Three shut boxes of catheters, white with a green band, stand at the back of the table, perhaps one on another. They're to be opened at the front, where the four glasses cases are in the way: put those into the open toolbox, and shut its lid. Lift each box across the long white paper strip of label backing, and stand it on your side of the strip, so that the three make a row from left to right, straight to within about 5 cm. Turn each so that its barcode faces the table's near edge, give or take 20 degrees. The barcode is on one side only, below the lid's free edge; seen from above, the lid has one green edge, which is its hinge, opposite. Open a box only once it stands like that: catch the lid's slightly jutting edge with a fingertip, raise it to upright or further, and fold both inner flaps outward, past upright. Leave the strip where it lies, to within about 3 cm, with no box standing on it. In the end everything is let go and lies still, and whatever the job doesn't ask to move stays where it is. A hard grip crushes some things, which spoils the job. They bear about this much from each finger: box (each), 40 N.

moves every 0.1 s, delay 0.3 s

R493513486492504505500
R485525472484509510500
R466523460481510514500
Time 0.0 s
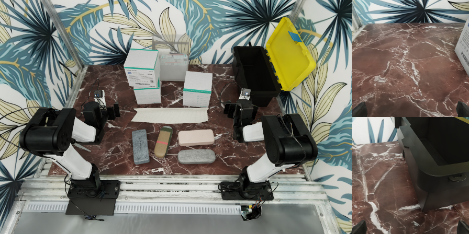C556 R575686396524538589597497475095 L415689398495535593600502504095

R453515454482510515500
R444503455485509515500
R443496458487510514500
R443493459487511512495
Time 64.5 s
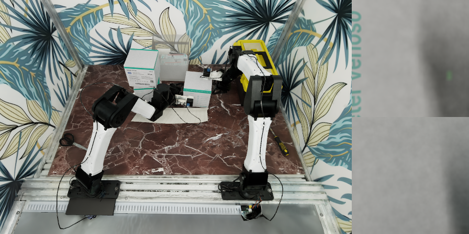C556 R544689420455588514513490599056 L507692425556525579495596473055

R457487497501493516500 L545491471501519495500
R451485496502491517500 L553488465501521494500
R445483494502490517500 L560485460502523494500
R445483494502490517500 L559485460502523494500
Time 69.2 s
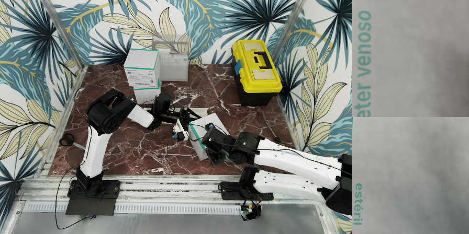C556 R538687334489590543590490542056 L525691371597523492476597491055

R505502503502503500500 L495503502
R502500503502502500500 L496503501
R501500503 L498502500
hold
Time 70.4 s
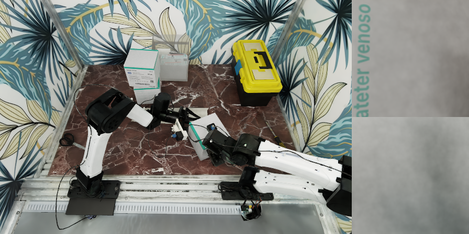C556 R540689334490589545591489540056 L523691371597524491475596489055

R532496484488476481500 L469507513491477511500
R535490483486469479500 L461498518491471512500
R535480489484460479500 L452488517493462512500
R536475493482452479500 L447486515493456512500
R534475501478447480500 L448488505494453510500
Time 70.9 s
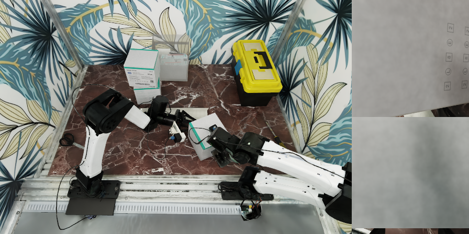C556 R548688333498592539584481550056 L515697372594534502467592477055

R529478505475442482500 L452490499495452508500
R519484510471439489500 L464491489498455505500
R511487513469438496500 L471490483500457503500
R501492517469440507500 L479489478503460501500
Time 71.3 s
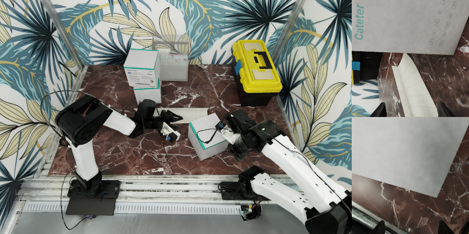C556 R562680335508597524560476576056 L499694371581547536468585459055

R493495519471444515500 L483487475505463499500
R487500518474454521500 L491487472506469497500
R485501518478463523500 L497488470507474495500
R486504515482476519500 L505489472506485495500
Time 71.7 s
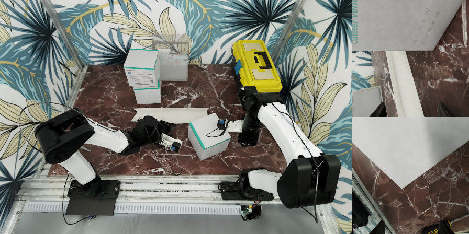C556 R567678343507600499522499598056 L496694361566551555475584451055

R488505512486487514500 L511490472505493495500
R489501503490493510500 L506492486503495496500
R490497495493496508500 L501493497502495497500
R491494491494498506500 L499491504502494496500
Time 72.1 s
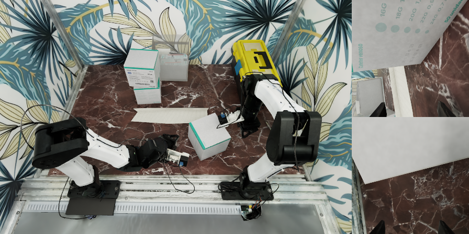C556 R567681353496598481490519598056 L499693347559548565481586453055

R492493491494499506500 L500490504502495495500
R492493490494499505500 L501490504502496495500
R492494490494499505500 L501490503501496495500
R493496491494499504500 L502490502501497496500
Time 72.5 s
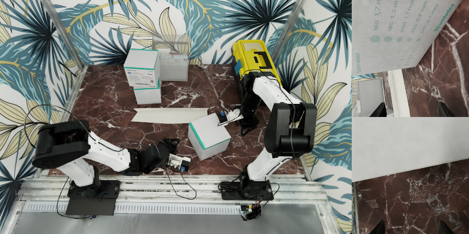C556 R566683355494597478486521597056 L500693344557548566481586454055

R495497492495499503500 L503491501501498496500
R497498495497500502500 L504491501501499497500
R499499497 L504492501501500497500
L504493501
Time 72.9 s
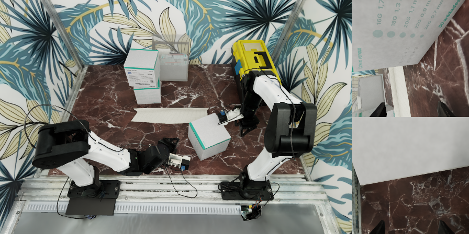C556 R565681354491596474484524596056 L499693345556547568483587453055

L503494500
L502496500
L501497500
hold
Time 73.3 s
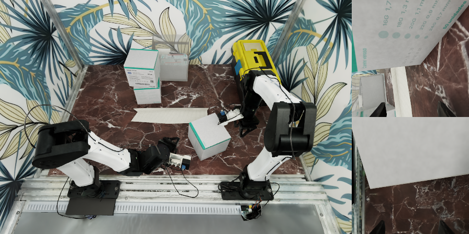C556 R564681353489596473484525595056 L500692345556546569485587454055

hold
hold
hold
R491505506499495506500 L495496500506484498500
